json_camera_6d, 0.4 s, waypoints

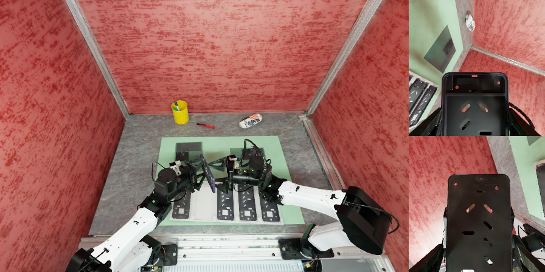R 26 145 727, -97 -5 24, 8 85 51, 79. L -7 130 758, 70 -41 58, -8 -86 -51, 74. Camera 883, -2 -61 -79
{"right": {"position": [0.026, 0.145, 0.727], "rotation": [0.234, -0.518, 0.823, 0.085, 0.854, 0.513], "gripper": 0.079}, "left": {"position": [-0.007, 0.130, 0.758], "rotation": [-0.706, -0.315, 0.635, -0.076, -0.857, -0.510], "gripper": 0.074}}

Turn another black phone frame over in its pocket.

{"right": {"position": [0.026, 0.145, 0.727], "rotation": [0.234, -0.518, 0.823, 0.085, 0.854, 0.513], "gripper": 0.064}, "left": {"position": [-0.007, 0.129, 0.758], "rotation": [-0.705, -0.316, 0.635, -0.077, -0.856, -0.511], "gripper": 0.067}}
